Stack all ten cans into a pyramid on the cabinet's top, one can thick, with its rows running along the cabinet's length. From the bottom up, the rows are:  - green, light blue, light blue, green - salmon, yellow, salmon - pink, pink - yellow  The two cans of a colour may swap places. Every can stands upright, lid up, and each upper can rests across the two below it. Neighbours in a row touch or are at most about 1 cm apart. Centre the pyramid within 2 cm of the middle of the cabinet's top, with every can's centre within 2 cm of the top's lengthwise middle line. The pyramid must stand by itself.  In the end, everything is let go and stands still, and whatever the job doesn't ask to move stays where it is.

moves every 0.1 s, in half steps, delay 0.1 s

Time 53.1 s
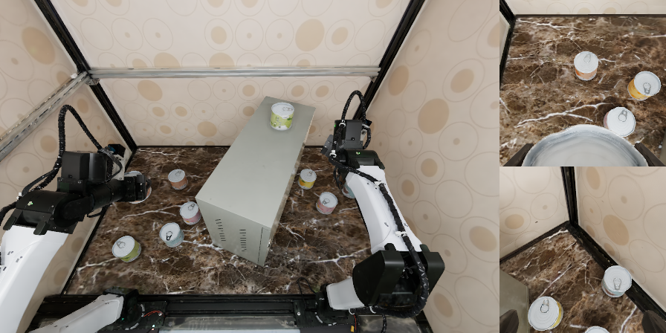C550 R590626371551557565577504436096 L421621338503570572600500497074

R542578504488528499500 L565442488496528502490
R542580502486528497500 L565444490496528502490
R542580500486528497500 L565446490496526500490
R542582500486528497500 L567448488496528500490
R542582498488528497500 L567448488496528500490
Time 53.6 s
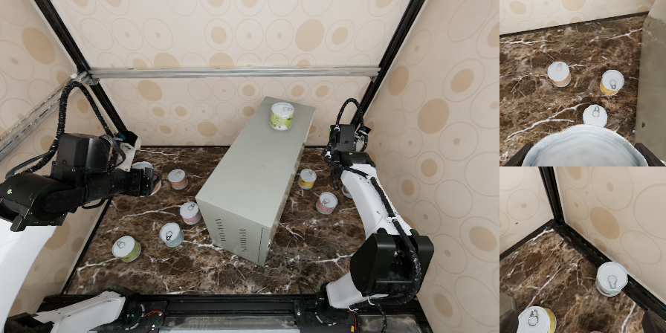C550 R594635373558558557568504427096 L435608336517569570597500477074

R542584498488528497500 L567448488498528502490
R542584496488528497500 L571452486498528502490
R542582496488528497500 L571456486498528500490
R540584494488528497500 L571458486498528500490
R541584492488528495500 L575462486498528500490
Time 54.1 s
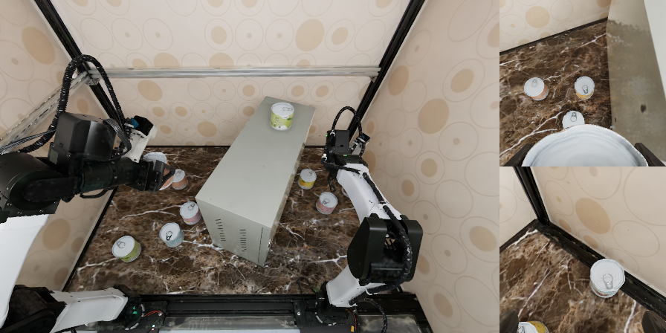C550 R599645375564558550559505419096 L450596333531567567591500458074

R541586490486528495500 L581466485498530500490
R541584490486528495500 L583472483498530500490
R541584488486528493500 L585488485496530502490
R539584486486528493500 L587500483496528504490
R537584484486528493500 L587508485496528504490
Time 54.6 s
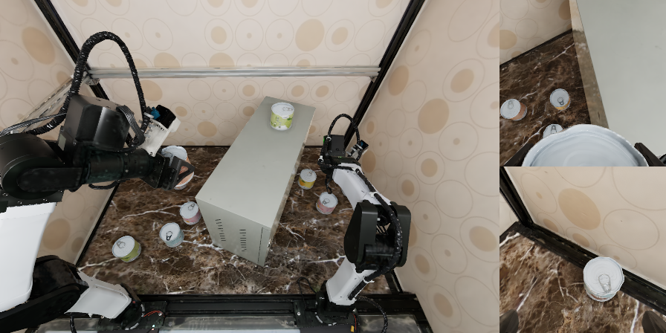C550 R603654377570558542548505413096 L466589329545566560580500440074

R533570484486522493500 L563510492496520504490
R531570482486522493500 L554512497496516504490
R531566480486522493500 L548512499498514502490
R531570480486522493500 L550512497498514502490
R529570480484520493500 L548514499498512502490
